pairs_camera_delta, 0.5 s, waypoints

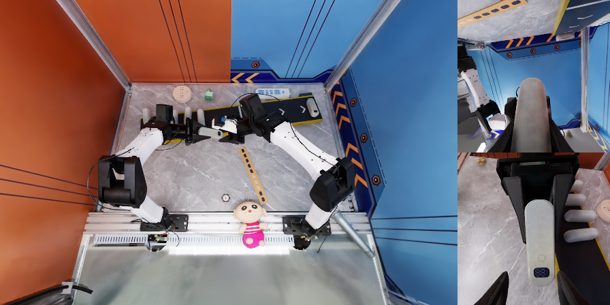R -27 -75 736, -77 15 62, 1 -97 25, 51. L -87 -80 751, 98 3 19, -1 -98 22, 34. Camera 853, 0 -36 -93

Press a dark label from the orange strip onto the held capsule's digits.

R: position x=-3 y=-8 z=-4 rotation rx=+2.3 ry=-2.4 rz=-1.1 grip=+1 | L: position x=+0 y=+0 z=+0 rotation rx=+0.0 ry=-0.2 rz=+0.0 grip=-19
